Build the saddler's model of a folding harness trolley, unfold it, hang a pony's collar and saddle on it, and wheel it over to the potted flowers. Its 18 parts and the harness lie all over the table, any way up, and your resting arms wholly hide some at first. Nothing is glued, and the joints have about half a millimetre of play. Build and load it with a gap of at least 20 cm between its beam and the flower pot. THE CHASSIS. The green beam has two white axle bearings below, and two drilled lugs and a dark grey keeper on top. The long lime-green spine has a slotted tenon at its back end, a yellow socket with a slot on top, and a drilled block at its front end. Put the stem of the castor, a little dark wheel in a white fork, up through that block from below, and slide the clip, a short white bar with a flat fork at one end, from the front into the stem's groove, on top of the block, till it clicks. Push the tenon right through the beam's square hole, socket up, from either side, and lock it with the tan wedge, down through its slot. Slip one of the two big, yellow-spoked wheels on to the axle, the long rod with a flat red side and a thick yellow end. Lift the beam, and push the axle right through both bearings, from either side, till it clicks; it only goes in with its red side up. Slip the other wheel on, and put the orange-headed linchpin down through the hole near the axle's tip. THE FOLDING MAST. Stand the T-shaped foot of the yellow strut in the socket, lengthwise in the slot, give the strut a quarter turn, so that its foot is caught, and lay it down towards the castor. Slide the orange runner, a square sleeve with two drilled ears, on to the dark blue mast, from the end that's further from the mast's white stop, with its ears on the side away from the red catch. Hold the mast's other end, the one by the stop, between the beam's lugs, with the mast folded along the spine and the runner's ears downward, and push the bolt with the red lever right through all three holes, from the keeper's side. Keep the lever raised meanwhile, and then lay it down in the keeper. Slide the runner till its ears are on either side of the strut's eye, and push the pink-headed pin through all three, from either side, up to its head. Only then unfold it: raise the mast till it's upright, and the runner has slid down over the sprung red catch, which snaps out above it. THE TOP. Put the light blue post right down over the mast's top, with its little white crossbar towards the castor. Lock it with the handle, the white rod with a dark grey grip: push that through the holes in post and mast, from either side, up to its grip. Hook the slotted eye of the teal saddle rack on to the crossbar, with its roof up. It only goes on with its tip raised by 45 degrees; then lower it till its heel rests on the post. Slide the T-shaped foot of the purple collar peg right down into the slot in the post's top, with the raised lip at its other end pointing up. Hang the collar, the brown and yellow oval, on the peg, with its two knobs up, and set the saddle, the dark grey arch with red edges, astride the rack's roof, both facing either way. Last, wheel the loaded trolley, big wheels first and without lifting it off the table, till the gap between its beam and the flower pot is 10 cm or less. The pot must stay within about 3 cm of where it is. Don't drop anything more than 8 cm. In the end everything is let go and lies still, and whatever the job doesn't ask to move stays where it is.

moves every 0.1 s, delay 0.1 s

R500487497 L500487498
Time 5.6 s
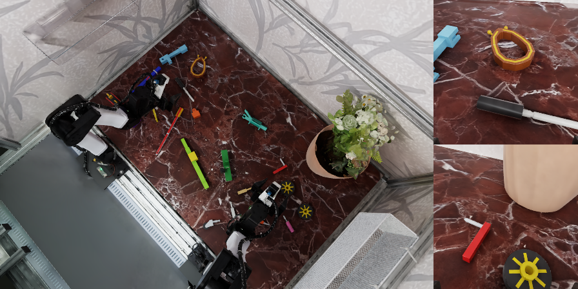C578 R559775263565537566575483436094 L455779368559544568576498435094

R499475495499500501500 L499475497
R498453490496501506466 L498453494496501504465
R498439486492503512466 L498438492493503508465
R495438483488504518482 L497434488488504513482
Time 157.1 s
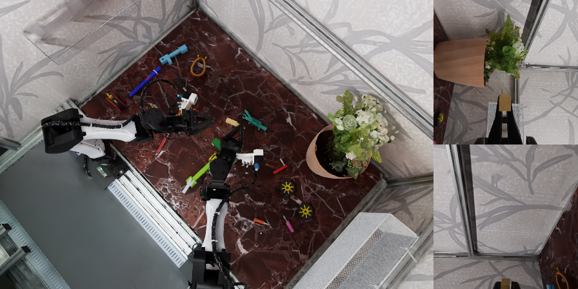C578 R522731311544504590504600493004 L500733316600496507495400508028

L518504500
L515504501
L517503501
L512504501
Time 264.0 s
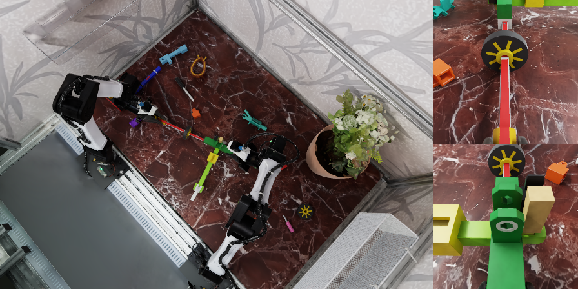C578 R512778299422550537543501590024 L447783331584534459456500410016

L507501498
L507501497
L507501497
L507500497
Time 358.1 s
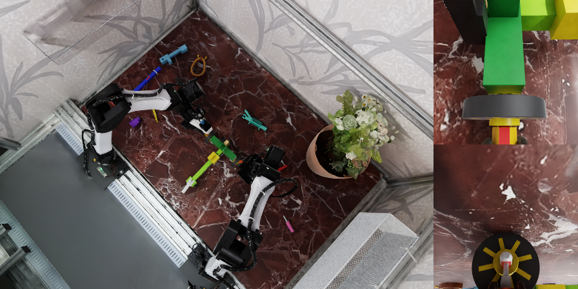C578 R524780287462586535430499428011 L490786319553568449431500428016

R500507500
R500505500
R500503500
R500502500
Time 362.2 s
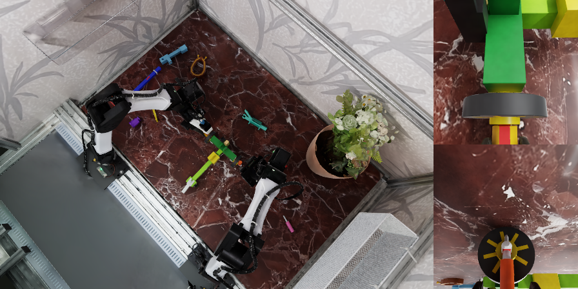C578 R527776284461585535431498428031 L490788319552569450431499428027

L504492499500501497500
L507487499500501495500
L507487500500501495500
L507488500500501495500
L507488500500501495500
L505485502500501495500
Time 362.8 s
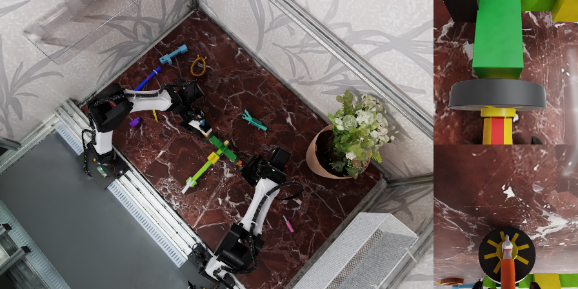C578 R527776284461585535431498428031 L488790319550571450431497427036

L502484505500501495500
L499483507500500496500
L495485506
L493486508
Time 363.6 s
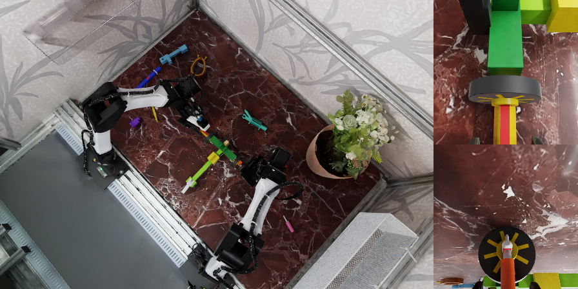C578 R527776284461585535431498428031 L487784322552569450431499427036

L492489505496491509500
L489489506495486513500
L486491508495482517500
L483493510495479519500
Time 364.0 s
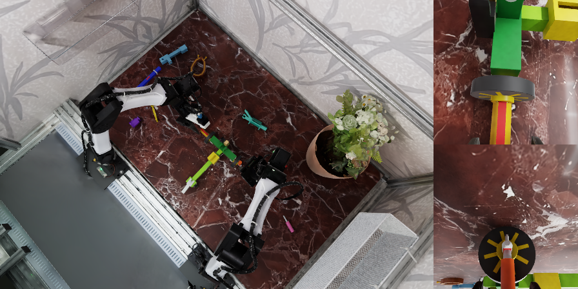C578 R527776284461585535431498428031 L486780322551570450437491423036

L482494511495477520500
L480496512495476520500
L479498511495476521500
L478499511496476521496
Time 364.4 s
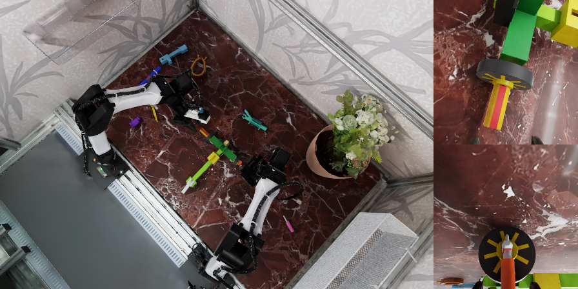C578 R527776284461585535431498428031 L482777324549575456454479414036

L476500510496476521500
L476500511496475520500
L475500511496474519500
L474502511496474519500
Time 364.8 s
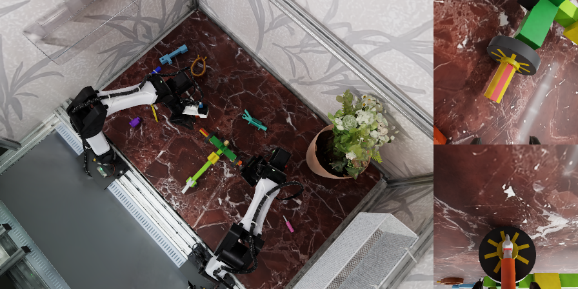C578 R527776284461585535431499428031 L478775326545581462478469408033

L472504510496474520500
L471506509497474520500
L470506508497474520500
L470506508497473519500
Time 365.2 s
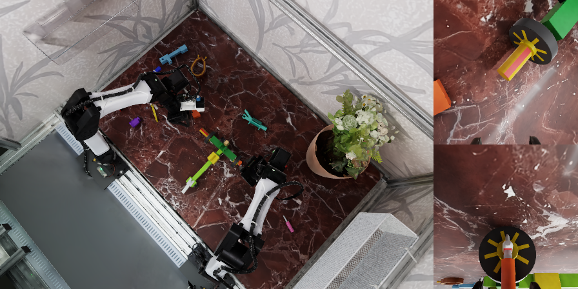C578 R527776284461585535431499428031 L472774328541585468504464407033

L470506509498473518500
L470507509498472518500
L470507509498472518500
L470506509499472518500
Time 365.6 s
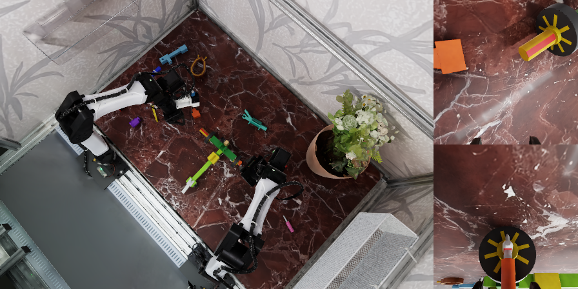C578 R527776284461585535431499428031 L466774329536590474530463412033

L469506509499472517500
L469506509500472517500
L468507509500471516500
L469507509501471516500
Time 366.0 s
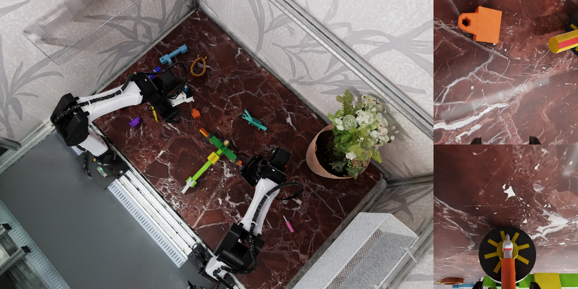C578 R527776284461585535431499428031 L461773331531593481554466423033

L468508509501471516500
L469507509502471516500
L469507509502471515500
L469507509503471515500
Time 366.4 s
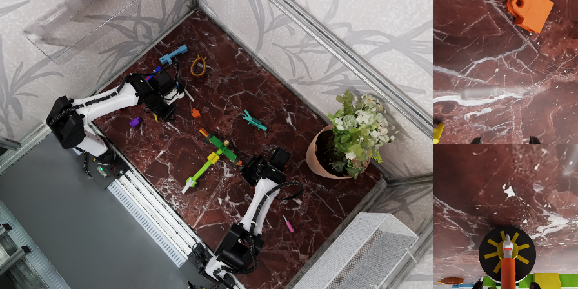C578 R527776284461585535431499428031 L455773332525596487575473440033

L469507510503470514500
L469508510504470514500
L468508510504470514500
L469508509505470514500
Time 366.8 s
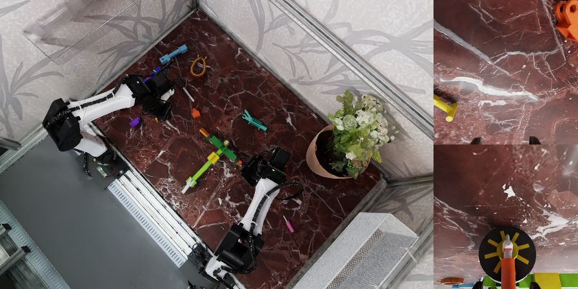C578 R527776284461585535431499428031 L450774334519598494590480461033

L470507508505471513500
L471507508506471513500
L472507508506471512500
L476507507505478510500
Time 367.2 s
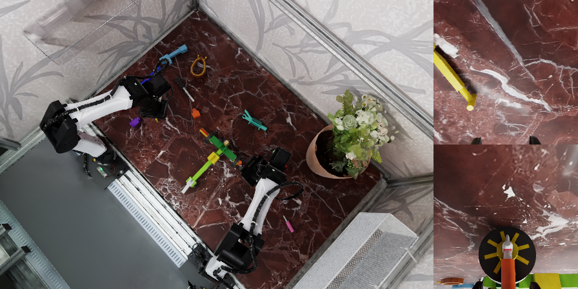C578 R527776284461585535431498428031 L445775335513599500598488485033

L477507506506479510500
L478507506506480510500
L478506506506480510500
L478507506507478510500
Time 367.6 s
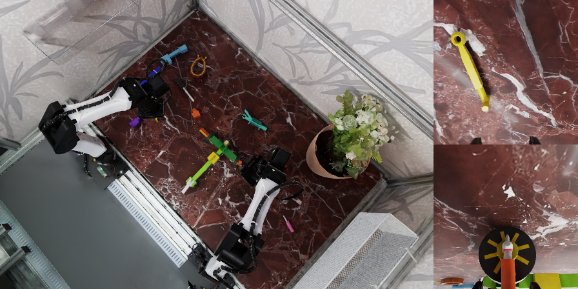C578 R527776284461585535431498428031 L441776336508600505600492504033

L479507506508477510500
L481508505508478509500
L483507506508480508500
L485506506507485507500
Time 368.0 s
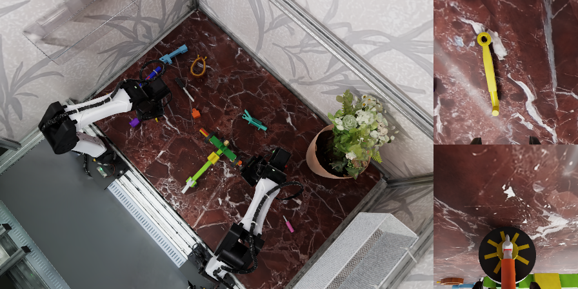C578 R527776284461585535431498428031 L439777337502600509597496523033

L487504506506490507500
L488503506505494506500
L488503505504497506500
L488503504504498506500
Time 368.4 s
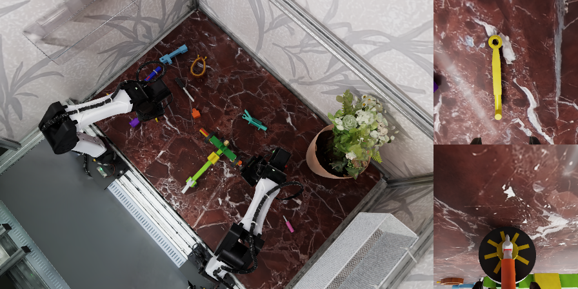C578 R527776284461585535431498428031 L438777337500599511595496531033

L488503504504498506500
L489503504503498506500
L493502503502499504500
L496501502
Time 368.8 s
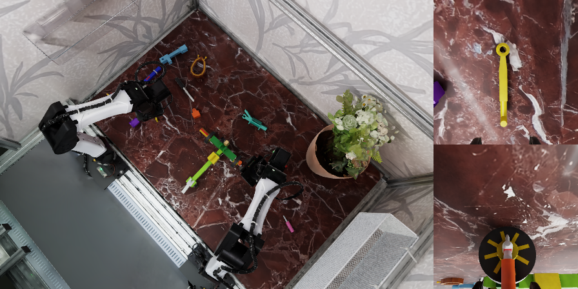C578 R527776284461585535431498428031 L437778338497599514595498532033

L497501500
L498501499
L498502498
L499501498
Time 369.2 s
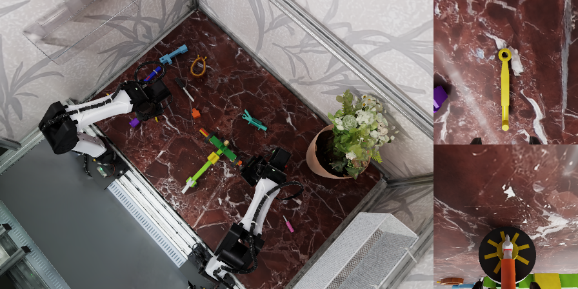C578 R527776284461585535431498428031 L436778339496599515595499533033

L499501498
hold
hold
hold
hold
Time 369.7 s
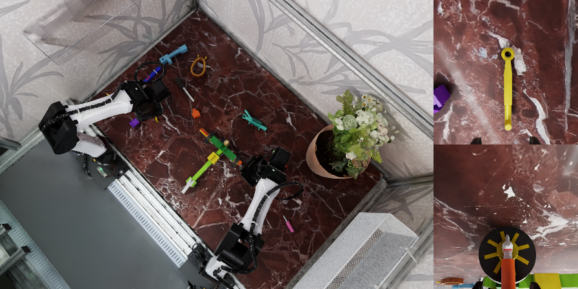C578 R527776284461585535431498428031 L435778338495599515595500533033

L500505501
L500508503
L501512503
L502514504
L504514506
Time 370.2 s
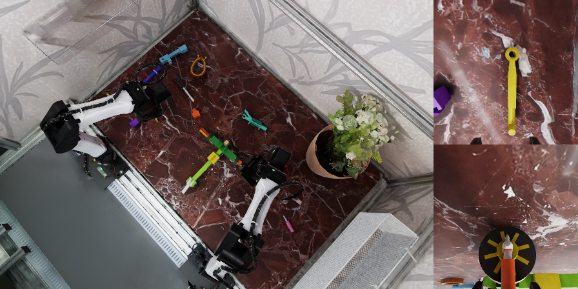C578 R527776284461585535431498428031 L435780338493599513595502533033

L505513507
L505513507
L505513507501501497500
L504513506
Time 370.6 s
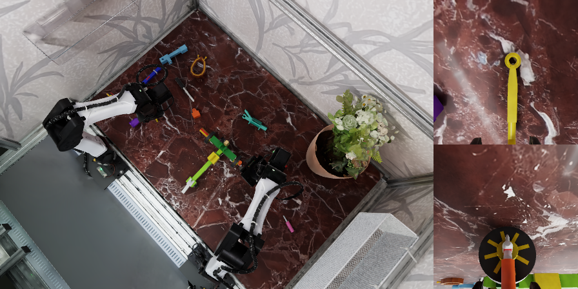C578 R527776284461585535431498428031 L435785339493599513594502533033

L505512506
L505509505501501497500
L505508505
L504508505
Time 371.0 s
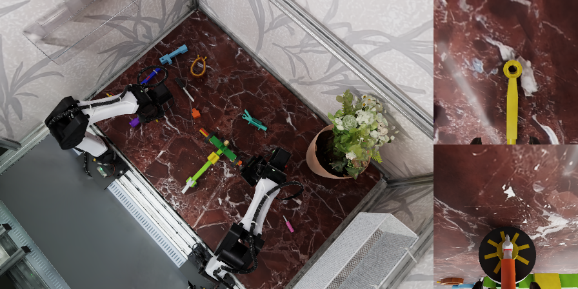C578 R527776284461585535431498428031 L435788339493599513594502533033

L503509504
L503509504
L503508504
L504505504
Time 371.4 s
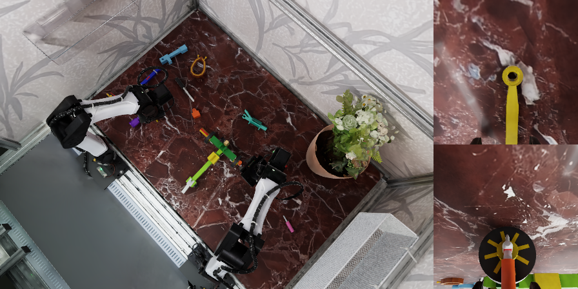C578 R527776284461585535431498428031 L435791340494599513594502533033

L504503504
L504501503
L503501503
L503501502
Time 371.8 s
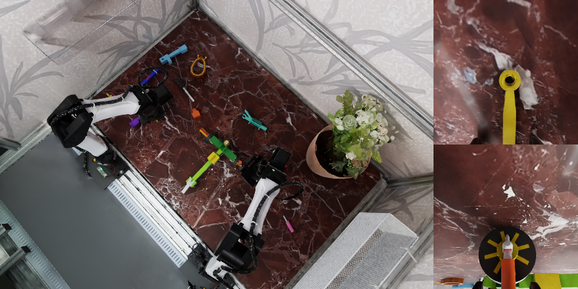C578 R527776284461585535431498428031 L435791340494599514594501533033

L503501502
L502501501
hold
hold
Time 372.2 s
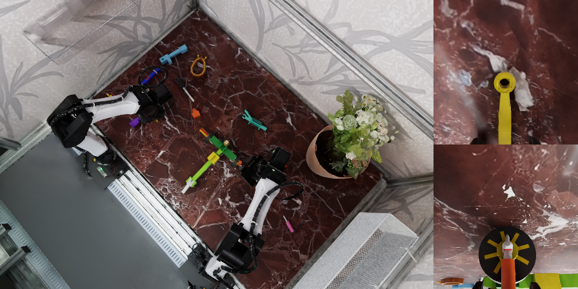C578 R527776284461585535431498428031 L436792341495599514594500533033

L501500500500500500467
L500500500500500500467
L500500500500500500487
L500500500500500500494
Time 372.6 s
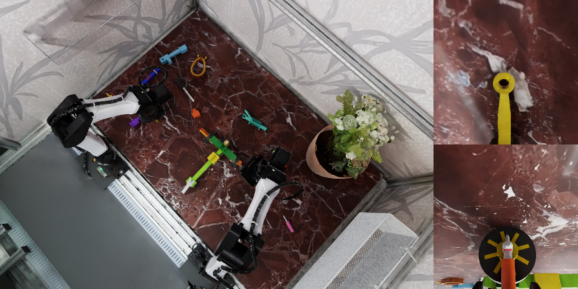C578 R527776284461585535431498428031 L436792341496599514595500532007

L500500500500500500494
L500500500500500500494
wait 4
R500496499501497499500 L500496500
R501492498503493497500 L500492500
R499485498506486495500 L500487500
R497479497509481493500 L500483500
R494474496511478491500 L501481501
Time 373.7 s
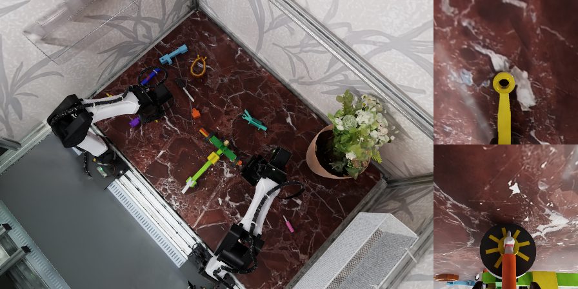C578 R527774285461585535436503423031 L435791340495599513595501532007

R492470495511477491500 L503479502501502498494
R490465495513476490493 L505479500502507495494
R490459497515475489493 L507480498503511493494
R487457497515475489495 L511478495505516490494
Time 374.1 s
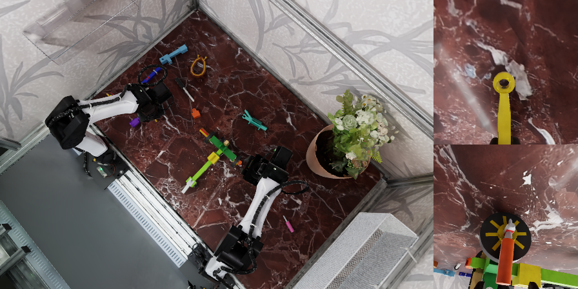C578 R527770284461585534453513413027 L436788340497599513596499529007

R485458497515474489500 L514479491505520490494
R483460497515474490500 L518479487505523489494
R482461496514474490500 L523479486506524488494
R482461497514474489500 L526478484507525487494
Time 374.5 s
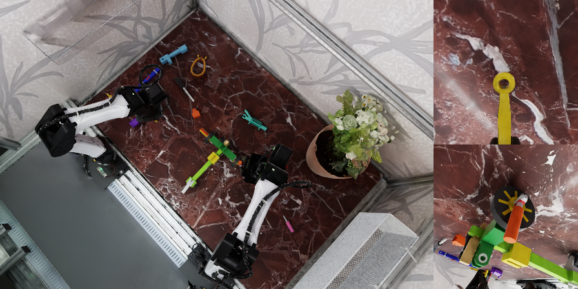C578 R524761285461585536476528407025 L438782338508598517599490512007

R482460497515474489500 L527478483508525487494
R482460497515474489500 L529477483508524487494
R482461496515475489500 L530477483508524486494
R482462496516475489500 L531477482509524486494
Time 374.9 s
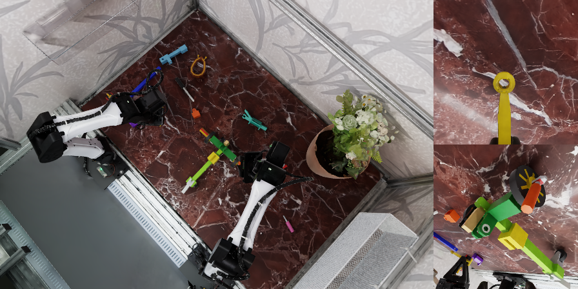C578 R521753285460584536501539408025 L445777332523596518597479487007

R481462496516474489500 L532476482509524486494
R482462497516474489500 L533475481510523485494
R482462498516474489500 L534474482510523485494
R481464497516474489500 L535474481511523484494
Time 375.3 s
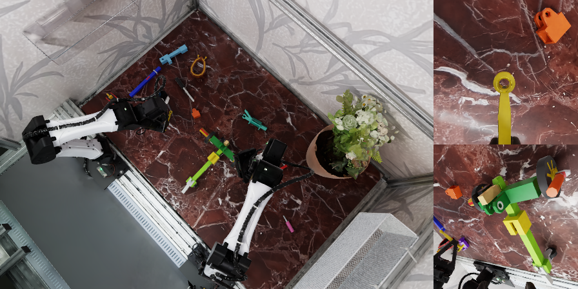C578 R517745286460584537525549417025 L453772325537591518589472463007

R480466496515475489500 L535473481512523484494
R481467496516475489500 L536472480512523483494
R481466496516475489500 L536471481512522483494
R482467496516475489500 L536470481512522482494
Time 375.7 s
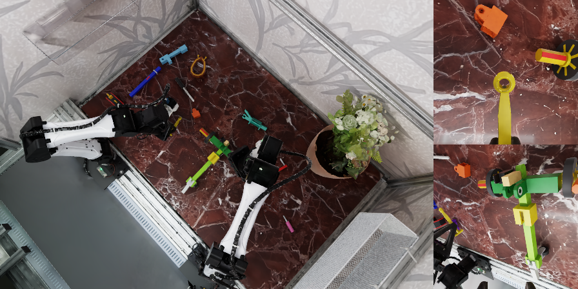C578 R513739286459584537548554430025 L461768319550586515574467442007

R482468497517475489500 L536470480513522481494
R482471497516474489500 L536469479513522481494
R483474497516474489500 L537467479513522480494
R484477498516475489500 L538466480514522479494
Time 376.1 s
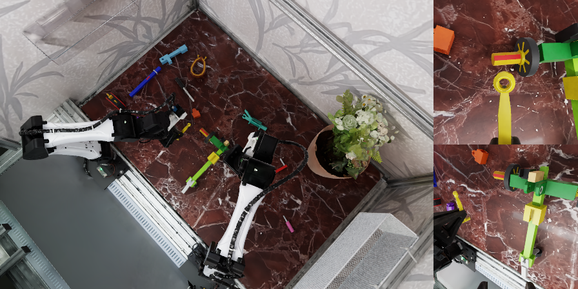C578 R509732287459583538567556451025 L468764313561578512556467424007

R485483498515476490500 L537467479514522479494
R487488498513479491500 L536468478514522479494
R489489499513481492500 L536469478514521479494
R492488499510486495500 L536469478514521479494
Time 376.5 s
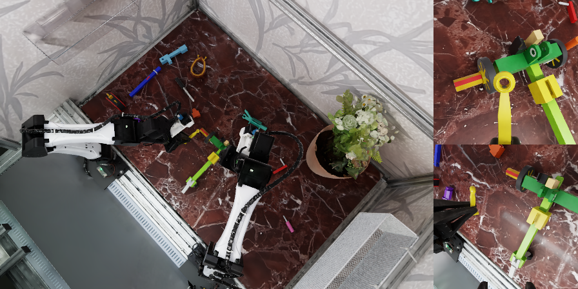C578 R506730287458583538579554471025 L477759307573568506535471411007

R493488499508491497500 L535469478514521479494
R493488499507494498500 L533468479515520478494
R494489499506496499500 L530469480514519478494
R494489499505497499500 L525472483511515480494
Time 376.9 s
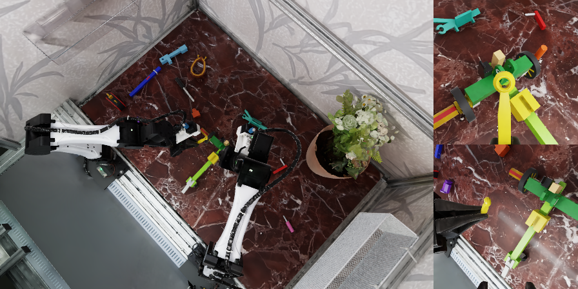C578 R506730287458582538583552479025 L484756301581559499514479403007

R494489499505497500500 L522472485510514481494
R494490499505497500500 L520473486509513482494
R495490499504498500500 L518474486508512483494
R497493499503499500500 L517475486507511484494
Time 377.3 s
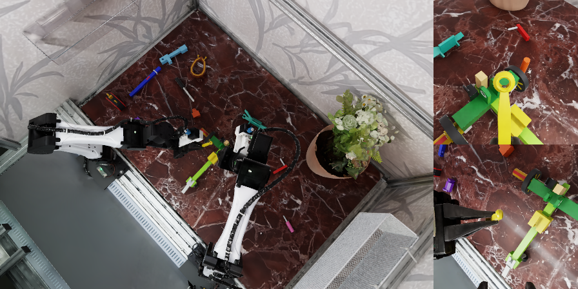C578 R505728287457582539583552482025 L489754299586551494501487401007

R499498500 L516476487508512483494
L516476488509513481494
R501503501 L514477490509512482494
R501503501 L512477490509512482494
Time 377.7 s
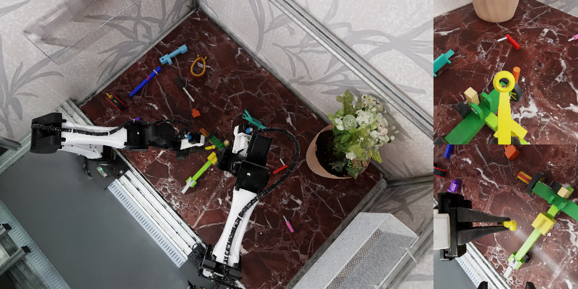C578 R504726287457580541584553485025 L492753296589544488490494401007

R501503500 L511476492509512481494
R501503500 L509477494507509484494
R501503500 L508477496504506487494
R501503500 L507476495502504489494
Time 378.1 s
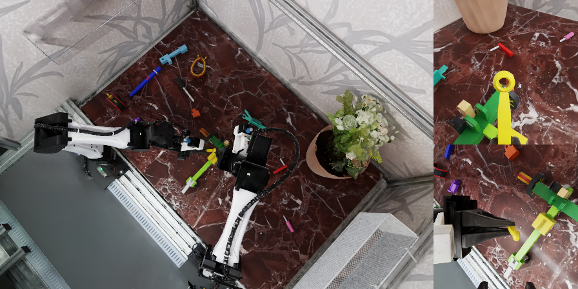C578 R504726287457580541584553485025 L493753294591539483481502402007

R501503500 L506478496501503490494
R501503500 L505479497501502491494
R501502500 L505480497501502491494
R501502500 L504482498501502492494
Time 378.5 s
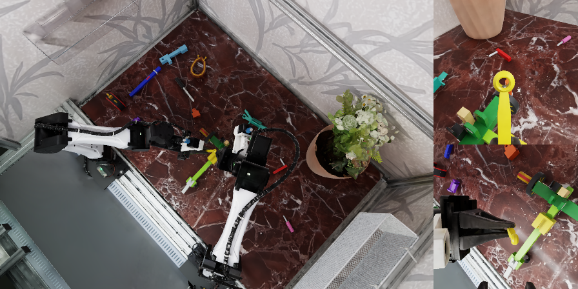C578 R504726287457581541584553484025 L494752294592536482479504402007

L503485498500501494494
L502490499500501496494
L501493500
L500496500
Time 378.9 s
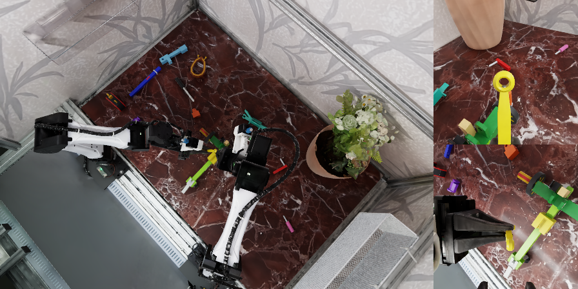C578 R504727287457581541584553484025 L495749293593531481478505403007

L500497500
L500497501
L500498501
hold
hold
